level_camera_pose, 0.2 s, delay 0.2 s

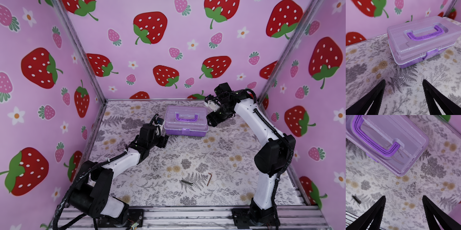R 217 689 530, -15 95 27, 83 -2 55, 74. L -66 758 497, 37 55 75, 89 3 -45, 75. Camera 880, 0 77 64, 100 1 0
R554672383485595527583498555074 L484689374537555575589503455075

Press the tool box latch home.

R556668381482594529583498556075 L484694368542562567584501446075
